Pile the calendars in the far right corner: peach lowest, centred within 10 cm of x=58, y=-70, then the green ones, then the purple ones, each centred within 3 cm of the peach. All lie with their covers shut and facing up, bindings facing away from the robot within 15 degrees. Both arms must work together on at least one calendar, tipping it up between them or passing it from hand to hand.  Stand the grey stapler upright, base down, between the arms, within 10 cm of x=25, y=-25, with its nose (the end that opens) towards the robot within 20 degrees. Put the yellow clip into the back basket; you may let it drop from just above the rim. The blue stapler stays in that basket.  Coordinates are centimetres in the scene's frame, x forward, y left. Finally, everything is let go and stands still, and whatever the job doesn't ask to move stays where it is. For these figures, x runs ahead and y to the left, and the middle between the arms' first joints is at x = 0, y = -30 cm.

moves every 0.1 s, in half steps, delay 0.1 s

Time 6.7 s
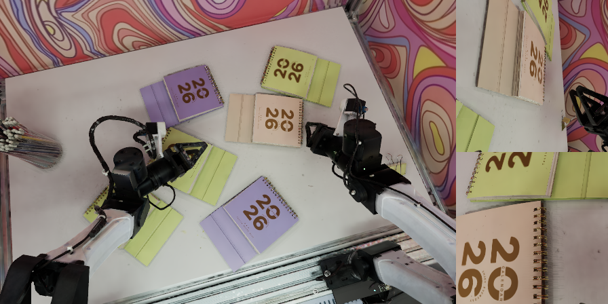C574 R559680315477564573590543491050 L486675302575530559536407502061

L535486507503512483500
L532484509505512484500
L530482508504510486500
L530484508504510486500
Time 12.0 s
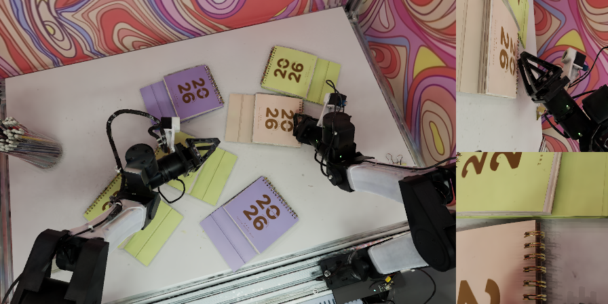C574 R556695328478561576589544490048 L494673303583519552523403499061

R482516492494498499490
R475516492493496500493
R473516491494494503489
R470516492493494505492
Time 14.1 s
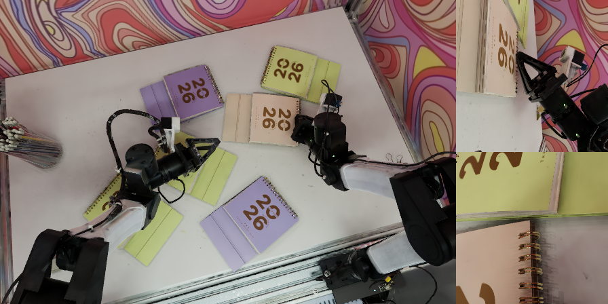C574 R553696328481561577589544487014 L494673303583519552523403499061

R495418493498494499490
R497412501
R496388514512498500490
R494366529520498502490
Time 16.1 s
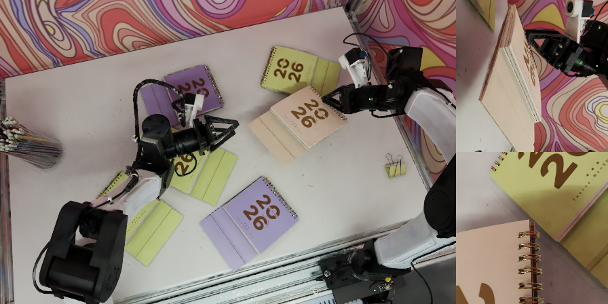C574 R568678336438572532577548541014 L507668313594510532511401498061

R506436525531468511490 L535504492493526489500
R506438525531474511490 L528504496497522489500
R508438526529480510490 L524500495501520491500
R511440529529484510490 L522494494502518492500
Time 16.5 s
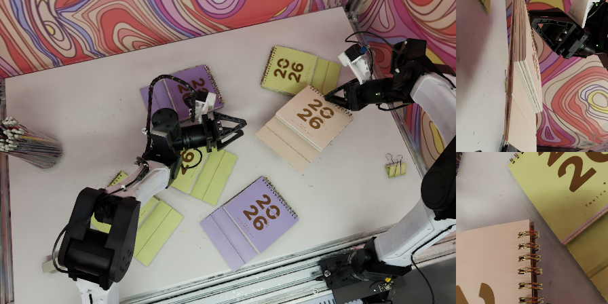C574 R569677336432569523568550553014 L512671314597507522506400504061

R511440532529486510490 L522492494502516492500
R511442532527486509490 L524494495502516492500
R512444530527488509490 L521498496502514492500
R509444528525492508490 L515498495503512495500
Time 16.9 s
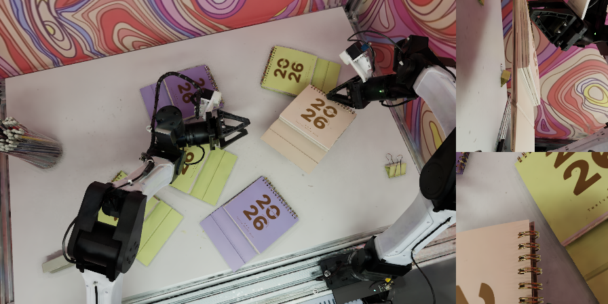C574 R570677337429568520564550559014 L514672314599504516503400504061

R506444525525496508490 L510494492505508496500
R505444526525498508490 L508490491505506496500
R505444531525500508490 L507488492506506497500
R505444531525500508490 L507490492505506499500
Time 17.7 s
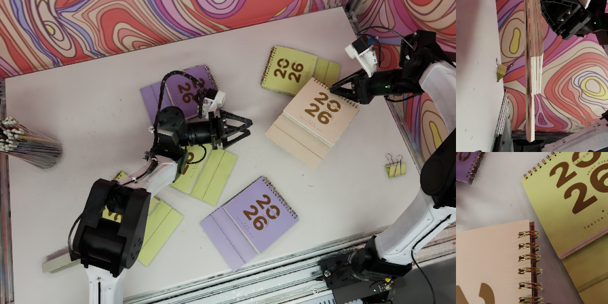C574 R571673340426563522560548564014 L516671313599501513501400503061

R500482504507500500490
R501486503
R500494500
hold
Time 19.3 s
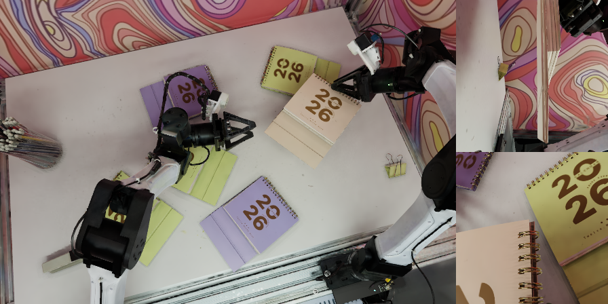C574 R571670341425562525560546566014 L519673312599503512503400503061

L558454497511492509500
L551452509511492504500
L547456518511492502500
L547466518509492501500
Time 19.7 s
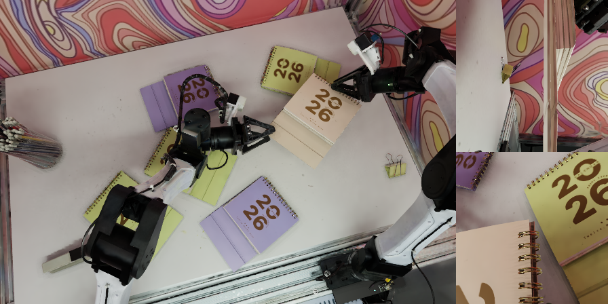C574 R571670341425562525560546566014 L530672310599507513507400501061

L531480514504494500471
L516496509501494503471
L501512505495496504485
R501506498 L499510506
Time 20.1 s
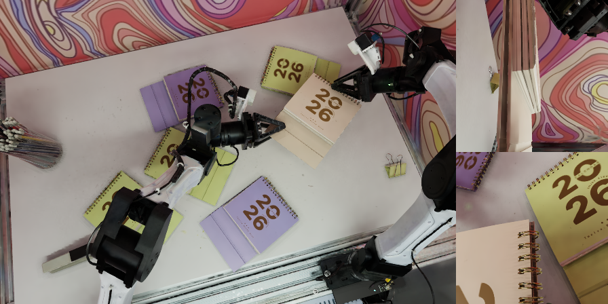C574 R571669341425562525560546566014 L535667312599505514506400497033

R500506500 L498508503
R501506498 L498506503
R500506500 L498504503499498502478
R501506498 L499504502502498501478
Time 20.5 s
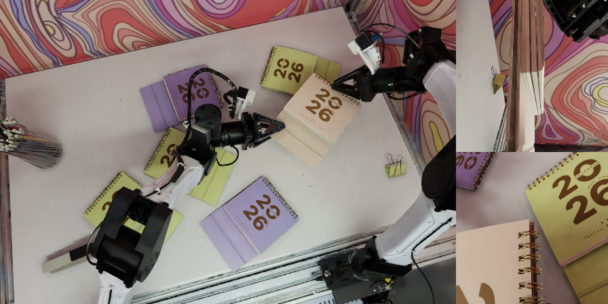C574 R571669341425562525560546566014 L535668312599506515507400499028

R500504500 L499500502502498501488
R500506500 L499492502
R500506500 L500492500
R503506499 L500490500
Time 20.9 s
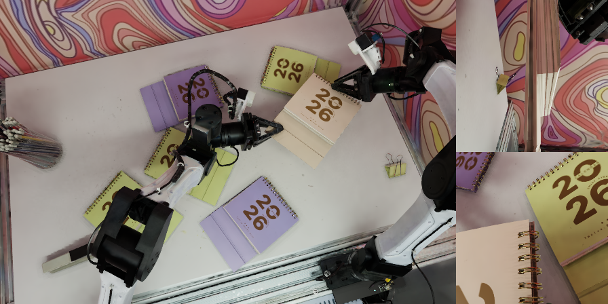C574 R571669341425561525560547565014 L535669312599508515508400500011

R503506499499500497508 L500490500504500498490
R501506498 L500492500503500499490
R501506498 L500490500504500498495
R503506499 L500490500
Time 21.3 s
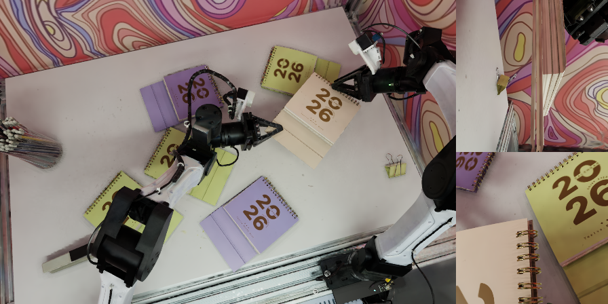C574 R571669341425561525560547565014 L535669312598508516508400500006

R503504499 L500490500
R505504503499500497514 L500492500
R508504507499500497512 L500492500
R507502509500500500517 L500492500
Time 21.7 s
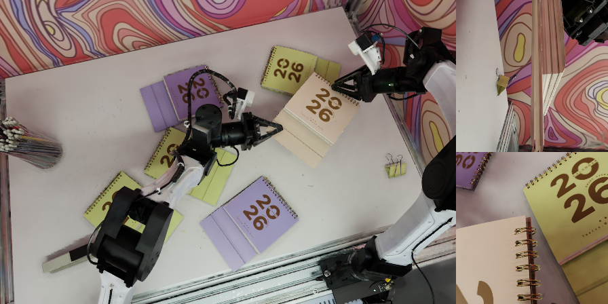C574 R571670341426562525560546565022 L535669313598508516508400500005

R505498512502500501510 L499492497
R512474512502500501505 L499492497
R519450511 L499494497
R527428505 L499496497
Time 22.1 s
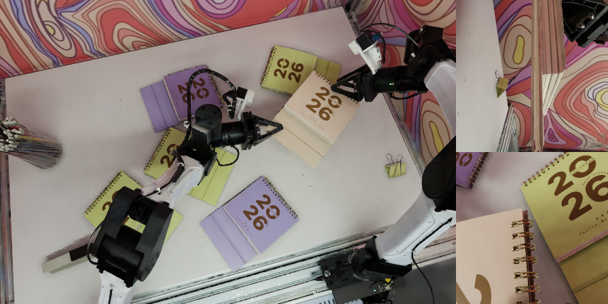C574 R572668341427563525561545565035 L535669313598507517508400499005

R531422495 L499496497
R523438488494498506500 L499498497
R496464500493504496500 L488500470500496500496
R470490515493510489500 L475502444498492499496
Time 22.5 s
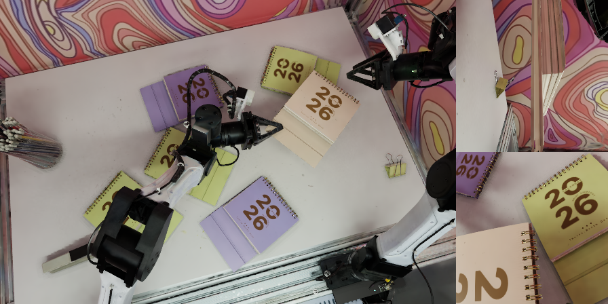C574 R577656342428564528563541566035 L535669312598507517507400499005

R463504524491514483500 L469496433498490499496
R455500534496520479507 L473470435506488497496
R460496541503526476507 L474450438514484492496
R469494545504528477500 L475450444516484493496
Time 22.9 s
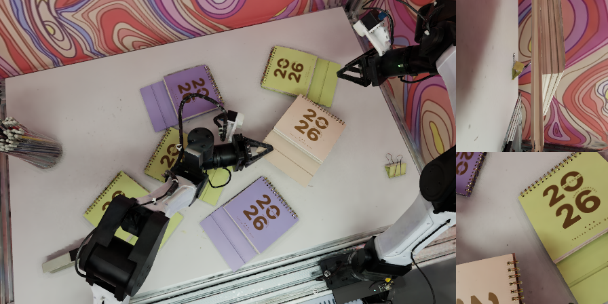C574 R571657344436572527569538561040 L529676300597512520511401507005

R469496549507530476500 L476460442514482492496
R469498553507530476500 L477472440513482494496
R470500552509530477500 L478478443511482493496
R463500555511534474507 L488474470511486493496
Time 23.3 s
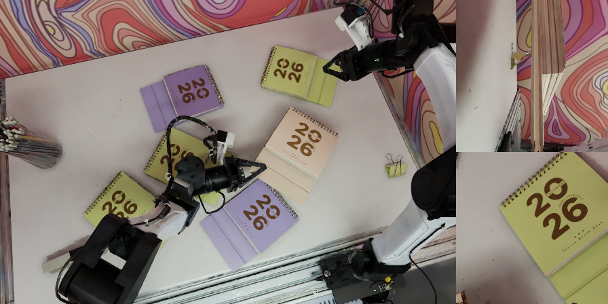C574 R564659348450580533580528554042 L524676288596511527510401507005

R460500560514538471507 L498466496513490494496
R454502563515542470505 L500462512513492494496
R452504567518544469500 L500464512510494494496
R453510568519546467500 L500470507509496496496
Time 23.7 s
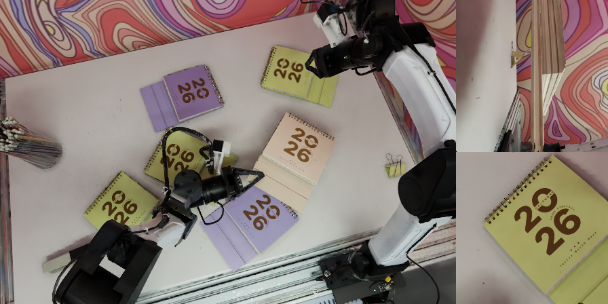C574 R555660352469586541589512544049 L523675285595510531508400505005

R455522569521548468500 L501474505507496495496
R457536561518550469500 L501478505506498497496
R459540557520550470500 L502486504
R458538552524550470500 L502494501
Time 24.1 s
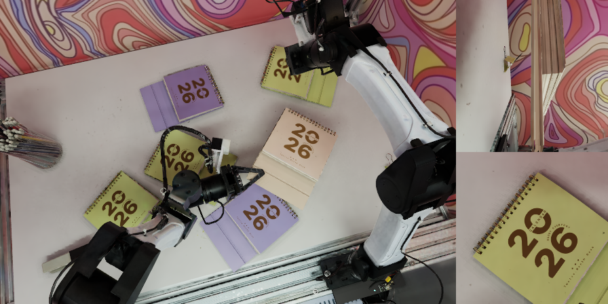C574 R545663356492587549595493529049 L523672285594507532507400502005

R458536547527550470500
R458538540531550472500
R456540535532550473500
R459542522532548473500
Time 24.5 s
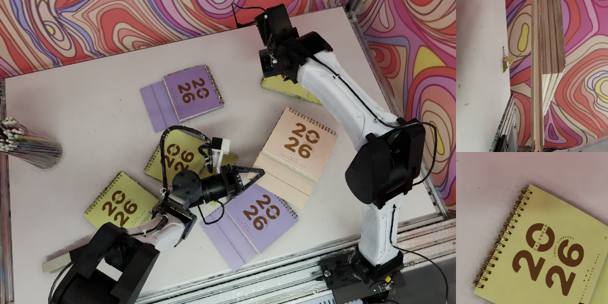C574 R536670360516581556596474510049 L523672285594507532506400502005

R462540513531544474500
R475532506527536478500
R485524498525530482500
R490518497521524484500
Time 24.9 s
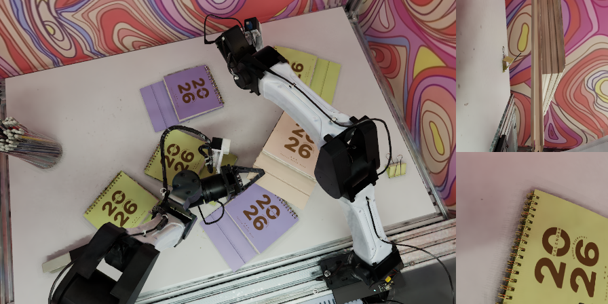C574 R527676360534571561592462493049 L523672285594507532506400502005

R490514497519520488500
R491516499518518490500
R489520496515514490500
R486522496512512491500
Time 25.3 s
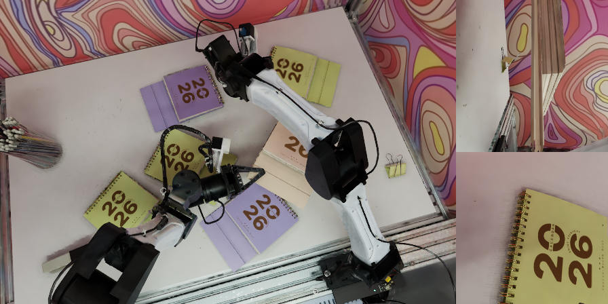C574 R526676358542565563589458484049 L523671286594506532506400502005

R488522497511512493500
R488522497511512493500
R490522497511510493500
R493520500509508493500
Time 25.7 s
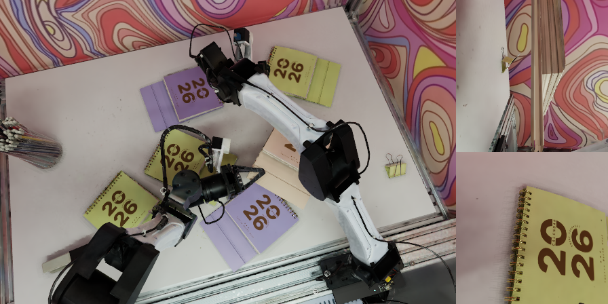C574 R523677356546562564587456480049 L523672286594507532506400502005

R496518502507506495500
R499518506507506495500
R499518506506506497500
R499520506506506497500
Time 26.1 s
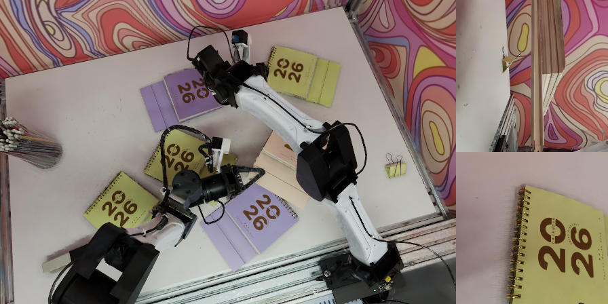C574 R523677356547560565587455478049 L523672286594507532507400502005

R497520505505506496500
R497518505504504498500
R496508502
hold
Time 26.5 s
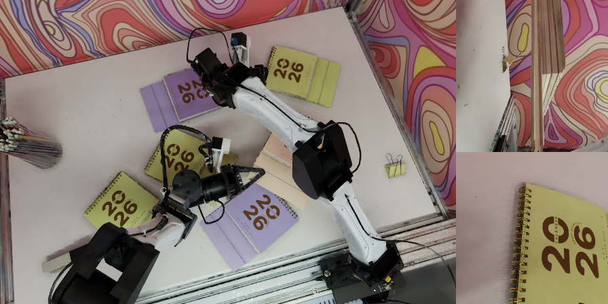C574 R523680356549558564586454476049 L523672286594507532507400502005

R500494500
R499496502
hold
hold
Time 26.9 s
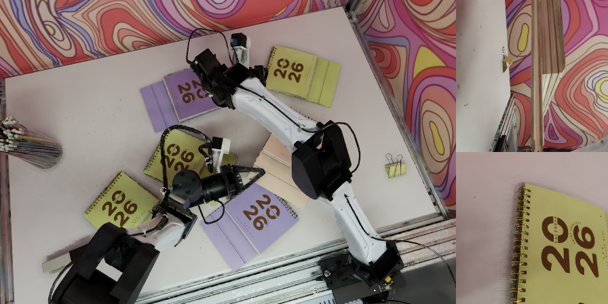C574 R523680356550558565585454475049 L523672286594507532507400502005

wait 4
R510510518500502500500
R521524531
R531540546500506500500
R541554549497506498500
R535548539495506497500
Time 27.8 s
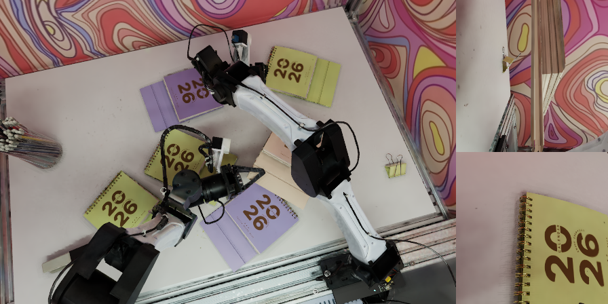C574 R524681360550557565586456472049 L523672286594507532507400502005

R524548526495502497500
R510542515
R506544510
R505546507494496499500
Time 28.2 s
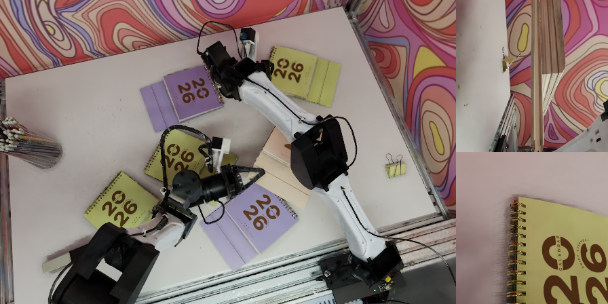C574 R528686365552557564585456469049 L523672286594507532507400502005

R508552502492498498500
R505552499492498498500
R506554497492498498500
R509554496490498497500
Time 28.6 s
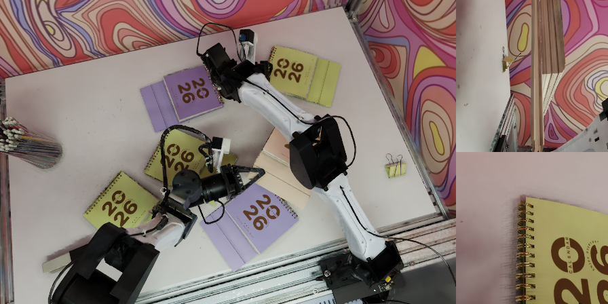C574 R527689366552556565585457470049 L523672285594507532507400502005

R508554498492498498500
R508552498492498498500
R509546496492498498500
R508540498492498498500
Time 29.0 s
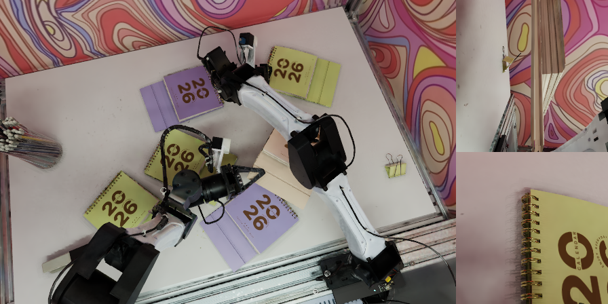C574 R528692366552556564585457470049 L523672285594507532507400502005

R508536498492498498500
R508534498492498498500
R509534496490498497500
R509534496490498497500
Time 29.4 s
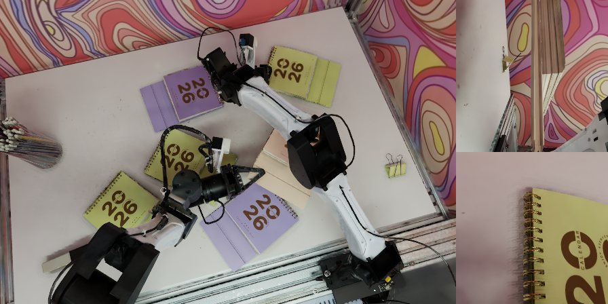C574 R527692366552556565585457469049 L523672285594507532507400502005

R509532496492498498500
R506522497494498499500
R505516496494498499500
R504516493491498499500
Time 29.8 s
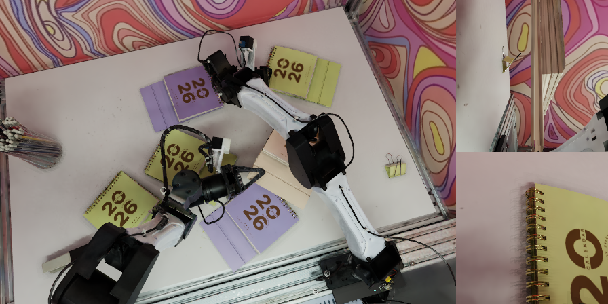C574 R528694366552555565585456470049 L523672285594507532507400502005

R504516493491498499500
R504516493491498499500
R504514493491498499500
R507514492491500499500
R506514494493500500500
R506514494493500500500
R505512496493500500500
R505512496493500500500
R503512495493500500500
R505512496
R503512495
R503512495
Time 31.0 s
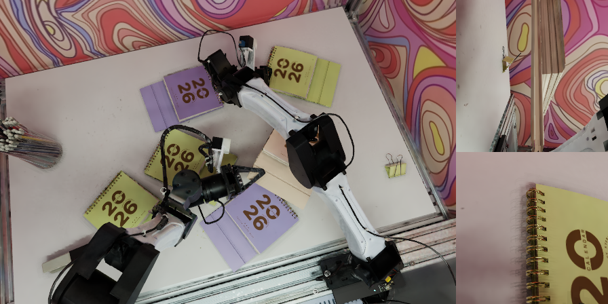C574 R528694366552556565585456470049 L523672285594507532507400502005

R503512495
R503512495
R503512495
R503512495
R503512495
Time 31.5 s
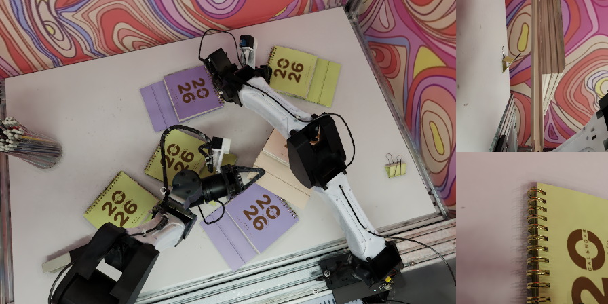C574 R528694366551557564585457471049 L523672285594507532507400502005

R503510495
R503510495
R510512492499500497495
R517514491499500497495
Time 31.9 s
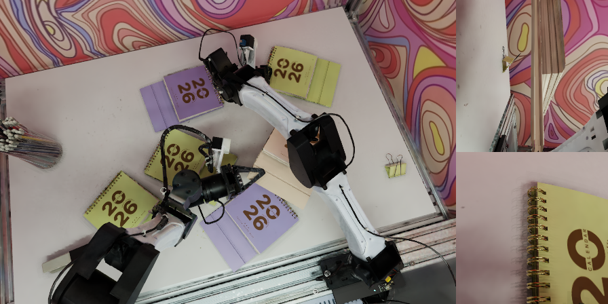C574 R528694366551558564585457471048 L523672285594507532507400502005

R521514487498500496489
R529514487493500496492
R529514487491498495489
R529514487491498495493
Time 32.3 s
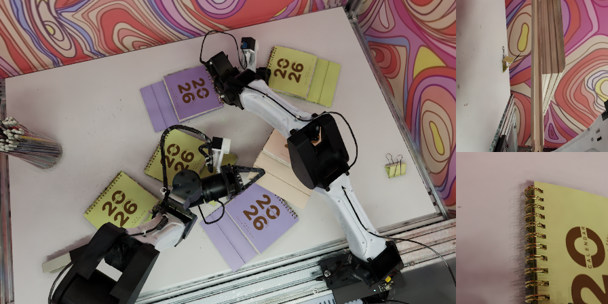C574 R529695366551556566586459469036 L523672285594507532507400502005

R528516488490498494490
R527516490490498494493
R527516490490498494490
R527516490488500493493
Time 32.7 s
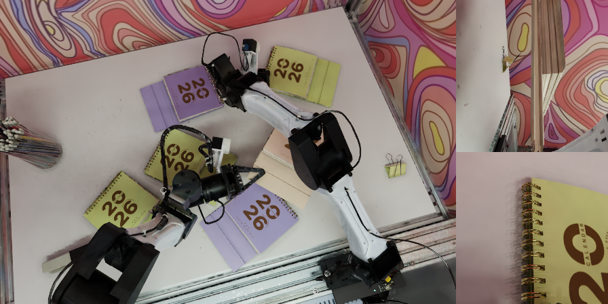C574 R529696365550555567586459469023 L523672285594507532507400502005

R527514490488500493489
R523514493489500496492
R521514492489500498494
R521514492489502498494
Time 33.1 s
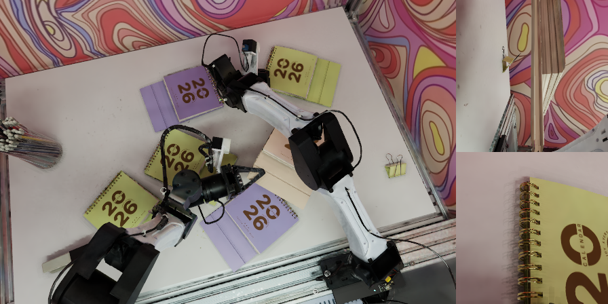C574 R530696365551555567585457470016 L523672285594507532507400502005

R521514492489502498494
R518512492489502498484
R517510494491502499490
R515504495491502499486
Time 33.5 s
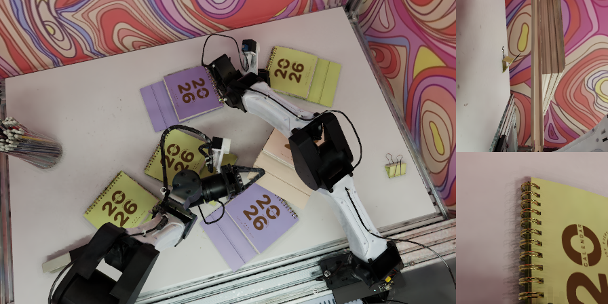C574 R530696365551555566585456471015 L523672285594507532507400502005

R512498495493502500486
R512484495493502500486
R512470495
R511442497
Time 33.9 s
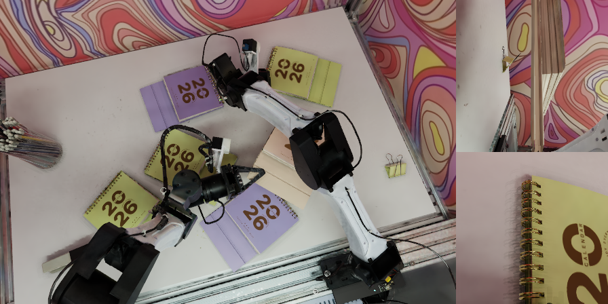C574 R530696364551557565585455472014 L523672285594507532507400502005

R507414500
R505404503
R500378507511502502490
R495354513518502501490
